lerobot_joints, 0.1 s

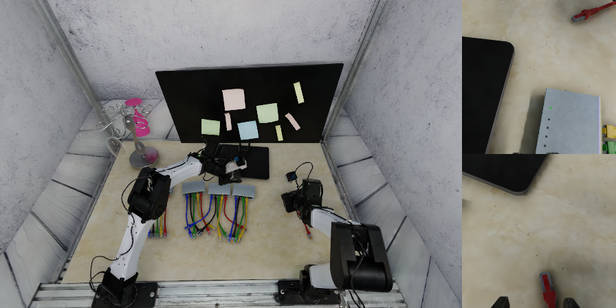R joints -4 79 28 7 -14 -16, 342 -288 68, 71 19 -68, 29 -96 3, 35. L joints -32 136 107 -25 41 43, 429 -86 74, 3 -78 -62, -100 -3 -1, 14. Camera -146 -47 877, 67 -1 -74, -1 -100 -1
{"right_j1.pos": -4.0, "right_j2.pos": 79.1, "right_j3.pos": 27.7, "right_j4.pos": 6.6, "right_j5.pos": -14.3, "right_j6.pos": -16.0, "right_grip.pos": 40, "left_j1.pos": -32.0, "left_j2.pos": 136.5, "left_j3.pos": 106.6, "left_j4.pos": -25.2, "left_j5.pos": 41.1, "left_j6.pos": 42.9, "left_grip.pos": 16}

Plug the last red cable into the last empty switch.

{"right_j1.pos": -9.5, "right_j2.pos": 81.4, "right_j3.pos": 27.0, "right_j4.pos": 5.4, "right_j5.pos": -24.8, "right_j6.pos": -25.1, "right_grip.pos": 42, "left_j1.pos": -31.4, "left_j2.pos": 137.5, "left_j3.pos": 104.7, "left_j4.pos": -24.6, "left_j5.pos": 42.3, "left_j6.pos": 44.3, "left_grip.pos": 16}
